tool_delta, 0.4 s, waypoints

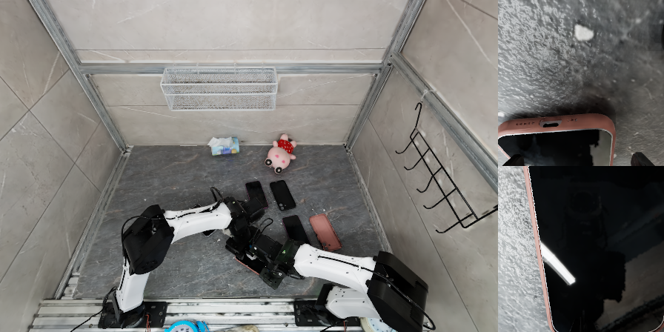R 77 864 233, -13 99 9, 60 0 80, 0. L -6 857 318, 19 97 -14, 61 -1 79, 72. Camera 888, 0 77 64, 100 0 0

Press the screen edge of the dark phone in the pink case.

R485502510498494501500 L507493512503501498499
